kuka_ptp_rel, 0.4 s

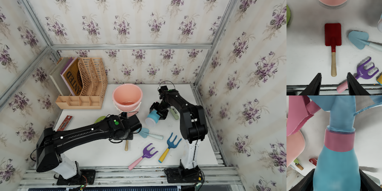R joints 12 112 85 -59 -23 44, 357 -157 89, -1 39 -92, -50 -80 -33, 72. L joints -62 94 77 -63 -17 -61, 194 34 145, 33 -1 -94, 0 -100 1, 47. Camera -128 -61 875, 65 -2 -76, -2 -100 1

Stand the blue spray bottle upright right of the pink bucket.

R: PTP_REL {A1 0.52, A2 -9.46, A3 -13.24, A4 17.35, A5 6.32, A6 -2.29}
R: GRIP(30.7)
L: GRIP(47.7)
